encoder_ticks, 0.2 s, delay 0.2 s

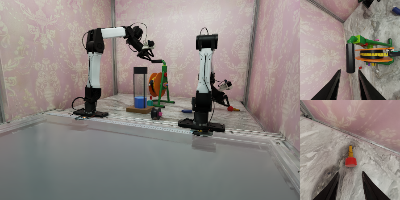R joints -1 98 46 -9 41 51, 350 -421 48, 35 -66 -66, -88 -47 0, 50. L joints -21 96 109 -54 23 83, 391 78 337, 50 -61 -62, -70 14 -70, 40. Camera -796 -343 273, 92 33 -19, 34 -94 0
2034,3160,2570,1946,2510,2625,50,1804,3145,3291,1429,2305,2987,40

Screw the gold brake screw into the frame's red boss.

2001,3199,2567,2018,2498,2586,50,1789,3157,3262,1483,2299,2966,40
